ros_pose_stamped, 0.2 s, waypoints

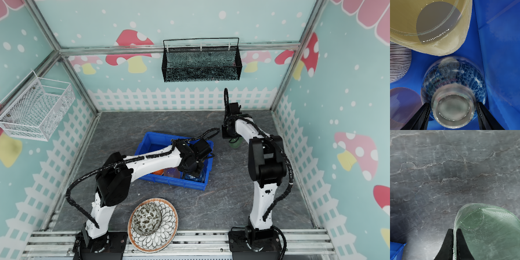R 481 -257 91, 43 -2 -90, 2 -100 4, 5. L 283 -61 72, 23 -9 -97, -40 -92 -1, 57. Camera -129 -76 880, 63 0 -77, -1 -100 -1
right_pose: {position: {x: 0.4815, y: -0.2570, z: 0.0910}, orientation: {x: 0.976, y: 0.013, z: 0.218, w: 0.015}}
right_gripper: {position: 0.0045}
left_pose: {position: {x: 0.2826, y: -0.0607, z: 0.0716}, orientation: {x: 0.971, y: -0.202, z: 0.123, w: 0.022}}
left_gripper: {position: 0.0569}

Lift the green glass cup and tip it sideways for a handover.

right_pose: {position: {x: 0.4808, y: -0.2563, z: 0.0951}, orientation: {x: 0.975, y: 0.013, z: 0.222, w: 0.014}}
right_gripper: {position: 0.0000}
left_pose: {position: {x: 0.2828, y: -0.0615, z: 0.0775}, orientation: {x: 0.971, y: -0.203, z: 0.127, w: 0.024}}
left_gripper: {position: 0.0616}
